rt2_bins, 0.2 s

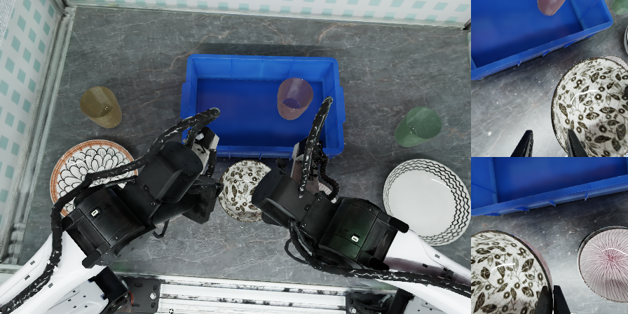R 205 -30 201, 42 20 -88, -8 -96 -26, 4. L 213 99 212, 40 -44 -80, -39 -87 29, 27. Camera 74 53 846, 29 1 -96, 7 -100 1

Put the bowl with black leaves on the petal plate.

0 128 128 128 128 128 128 255 131 125 123 128 128 128 179
